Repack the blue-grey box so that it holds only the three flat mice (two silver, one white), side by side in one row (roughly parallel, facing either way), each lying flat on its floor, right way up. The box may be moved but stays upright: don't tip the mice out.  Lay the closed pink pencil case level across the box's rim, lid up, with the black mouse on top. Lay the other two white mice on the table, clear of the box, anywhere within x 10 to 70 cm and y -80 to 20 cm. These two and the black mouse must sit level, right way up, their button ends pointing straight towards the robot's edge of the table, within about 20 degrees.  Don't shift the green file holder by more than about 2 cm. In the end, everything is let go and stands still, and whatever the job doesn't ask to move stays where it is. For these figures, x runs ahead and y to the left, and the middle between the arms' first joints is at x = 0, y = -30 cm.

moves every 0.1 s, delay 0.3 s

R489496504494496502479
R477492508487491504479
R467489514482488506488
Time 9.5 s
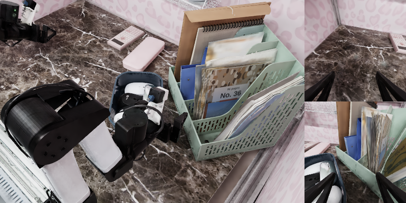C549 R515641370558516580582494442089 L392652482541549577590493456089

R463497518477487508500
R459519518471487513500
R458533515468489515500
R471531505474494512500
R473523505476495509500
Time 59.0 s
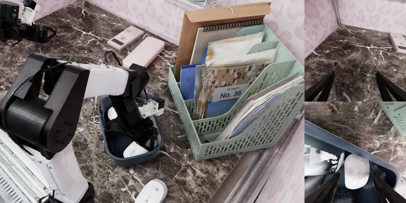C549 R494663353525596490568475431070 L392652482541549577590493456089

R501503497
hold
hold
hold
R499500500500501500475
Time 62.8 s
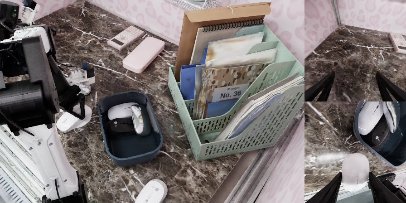C549 R443650369526596490576473441057 L392652482541549577590493456089

R491512509503502503490
R493515506502501502490
R495517503
R496515501
R495511502
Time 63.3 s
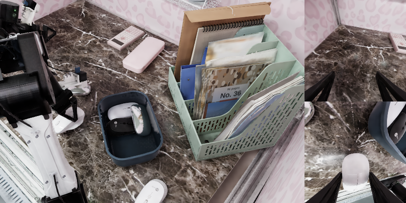C549 R437657372525596491576475440057 L392652482541549577590493456089

R495510502
R496509501
R497510500
R497509499
R497507499
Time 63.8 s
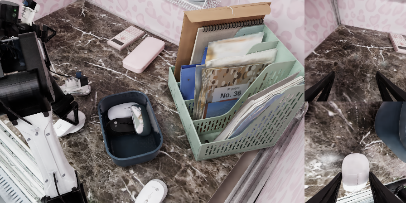C549 R437662373525596492575475439057 L392652482541549577590493456089

R497504500
R497502500
R497501499
R497500499
R497500498
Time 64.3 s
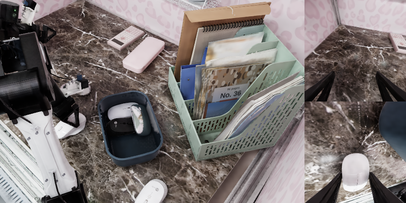C549 R436665373525596492575475439057 L392652482541549577590493456089

R497500498
R498500499
hold
hold
hold
R499497499499500500514
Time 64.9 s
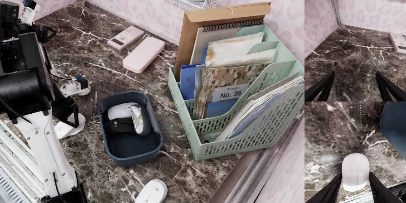C549 R436665373525597492576476439057 L392652482541549577590493456089

R499494500499500500514
R499476501500501501511
R501458503
R514458500505507505500
R528463494508513510500
R541470488509517512500
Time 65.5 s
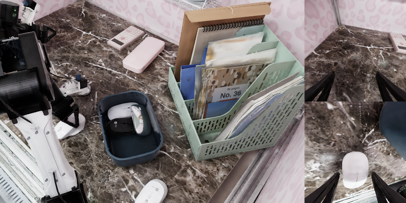C549 R435663373524597490576475440070 L392652482541549577590493456089

R544475488510517513500
R529483493509511510500
R526486496511509510500
R529486498513510511500
R524488499512508509500
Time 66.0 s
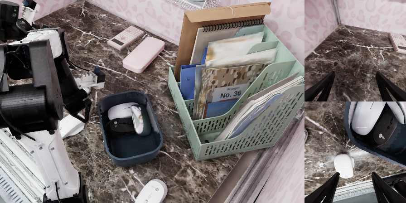C549 R448651370511599494564488424070 L392652482541549577590493456089

R527490500514509508500
R523496501514507507500
R524499500513507507500
R523499503513507505500
R518500507513504504500
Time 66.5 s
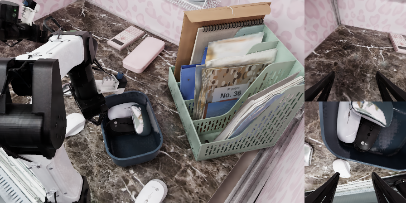C549 R458648367499600503551503414070 L392652482541549577590493456089

R514500507512503503500
R513500507511502502500
R511498507511501501500
R511498507510501500500
R511497507510501500500
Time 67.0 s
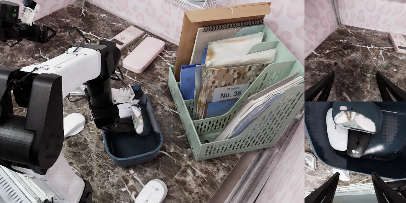C549 R466650364493599511539513409070 L392652482541549577590493456089

R511498506509502500500
R510497506509501499500
R507496506508500499500
R506495506508499498500
R505494506507499498500
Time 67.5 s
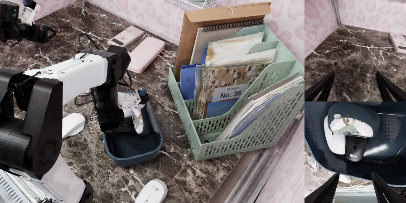C549 R469652364490598515535518408070 L392652482541549577590493456089

R505495505506499498500
R504494506506499498500
R505494506506499498500
R504495505505499498500
R503497503503499498500
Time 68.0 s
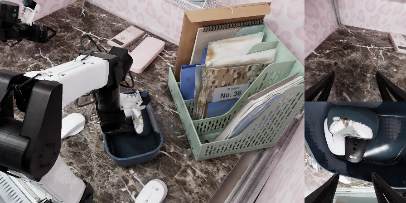C549 R470652364490598517534520408070 L392652482541549577590493456089

hold
hold
hold
hold
R501512501499500502500
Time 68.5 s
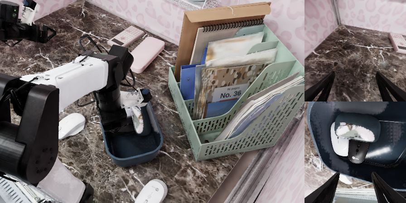C549 R471650366491597522535523409070 L392652482541549577590493456089

R503521503499500503500
R503523503499500503500
R502524505
R500520507
R499518508
R499517507
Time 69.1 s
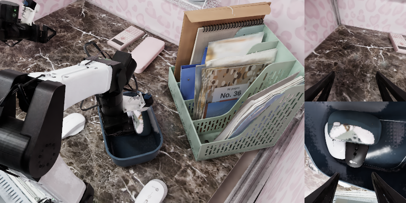C549 R472655365490597521535523409070 L392652482541549577590493456089

R499512505
R499511504
R498511504
R497513503
R497514503
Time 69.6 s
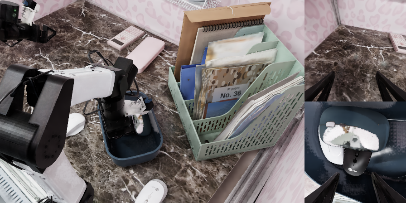C549 R472660367490597522535524409070 L392652482541549577590493456089

R497513502
R497510502
R497507501
R497505501
R497505500498501502500
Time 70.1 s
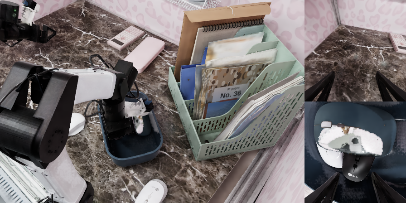C549 R472663368490597523535525410070 L392652482541549577590493456089

R497505499497501502500
R497505499497501502500
R498504500
hold
hold
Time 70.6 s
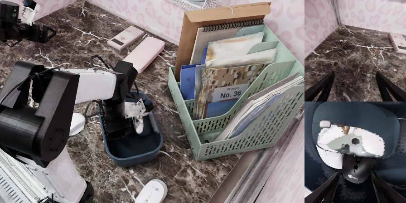C549 R472664368490597522535524410070 L392652482541549577590493456089

R500498501
R500498501
R501498502501500499477
R501498502501500499477
R501499501500500499487
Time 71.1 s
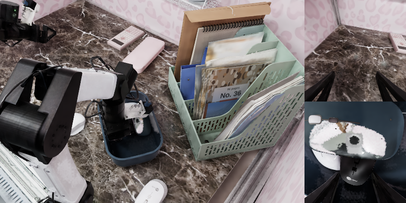C549 R471665368489597521534523409070 L392652482541549577590493456089

R501499501500500500490
R501499501500500500490
R501499500500500500490
R500500500
hold
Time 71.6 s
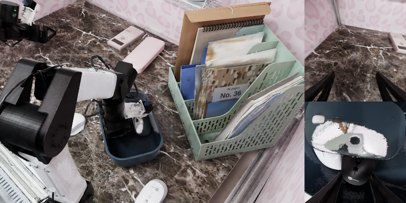C549 R471665368488597521534524409058 L392652482541549577590493456089

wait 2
R502498495
R503497489
R506496480
R509495471
R510496464
R509498461
R506482467500497499490
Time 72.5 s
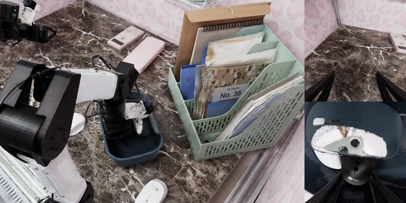C549 R472664366488597521533524409058 L392652482541549577590493456089

R503466474500496499490
R494449486501496499490
R488439496500496500490
R474457503499496501490
R461479505497496502490
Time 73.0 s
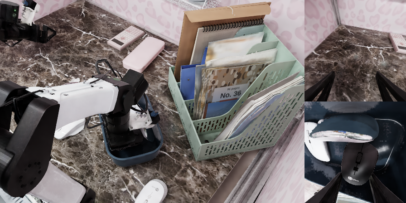C549 R476657355490597521532523408058 L392652482541549577590493456089

R455498504495498503490
R470501501496501502490
R476500507498503500490
R474500513499503499490
R466500518
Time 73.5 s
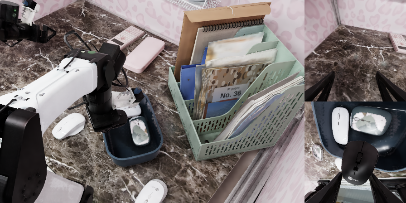C549 R464643359486597521541525413058 L392652482541549577590493456089

R476499516
R478500518502504499490
R477500520502503499490
R468502524
R475501519503501499490
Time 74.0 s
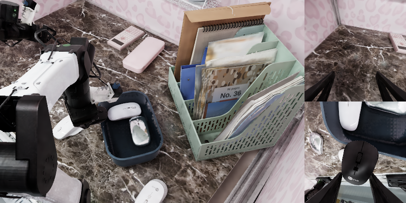C549 R450644362485597518543523413058 L392652482541549577590493456089

R477504519503502499490
R475508520503502498490
R470511524503501498490
R476509520503501499490
R477506521504502499490
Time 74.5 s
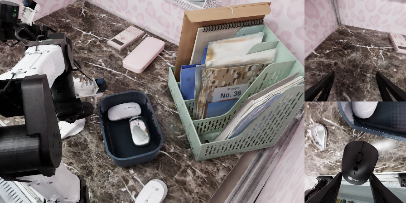C549 R439646368484597517545522414058 L392652482541549577590493456089

R474505523504502499490
R467507526504501499490
R474506520503501499490
R475506520503501499490
R474506521503501499490
